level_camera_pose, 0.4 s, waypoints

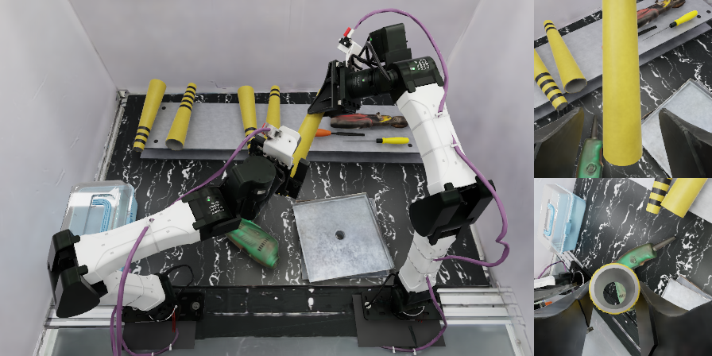R 113 605 550, -76 56 32, 65 66 39, 35. L 39 642 426, 49 23 84, 86 5 -51, 71. Camera 940, -1 86 51, 100 1 0
R528651387424556532565566539035 L510660357549523584586505449071

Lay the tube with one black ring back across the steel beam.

R528650386422555529562569536000 L510659358549520585586504450072
